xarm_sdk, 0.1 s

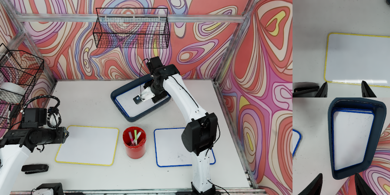R 426 -104 211, 31 21 -93, 76 53 38, 53. L 238 309 172, 49 0 -87, 1 -100 0, 52. Camera -120 -74 868, 63 0 -77, -1 -100 0
right.set_servo_cartesian([426.1, -103.7, 211.4, 157.8, 0.2, 124.9])
right.set_gripper_position(465)
left.set_servo_cartesian([237.8, 308.8, 171.9, -179.9, -29.1, 0.3])
left.set_gripper_position(452)

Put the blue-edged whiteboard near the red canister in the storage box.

finish()
